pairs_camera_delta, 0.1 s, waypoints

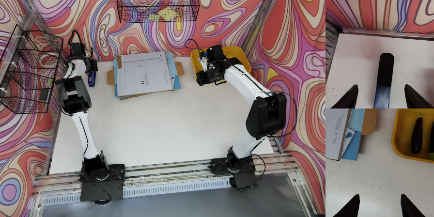R 207 -147 940, -16 5 99, 95 -27 16, 59. L -440 -242 1102, -21 -11 97, 97 -16 19, 65. Camera 918, 0 -50 -87

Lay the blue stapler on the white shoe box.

R: position x=+0 y=-1 z=+0 rotation rx=+0.0 ry=+0.1 rz=+0.0 grip=+1 | L: position x=+2 y=+14 z=+25 rotation rx=-0.6 ry=+3.0 rz=+1.7 grip=+1
